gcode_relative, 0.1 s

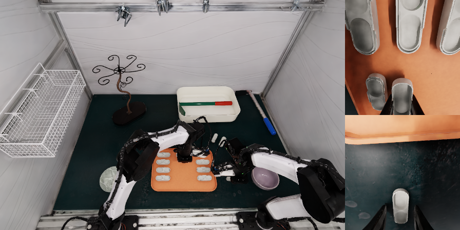R 178 -229 17, 0 0 -100, 99 -10 0, 38. L 276 1 31, 1 -2 -100, -100 2 -1, 23. Camera -142 77 865, 65 -3 -76, -3 -100 1

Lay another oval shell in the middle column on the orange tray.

T1 G91 G1 X-0.2 Y-0.4 Z0.0 A0.0 B0.0 C0.0 S39.3
T2 G91 G1 X0.3 Y-0.4 Z0.6 A-0.1 B-0.1 C0.1 S18.0
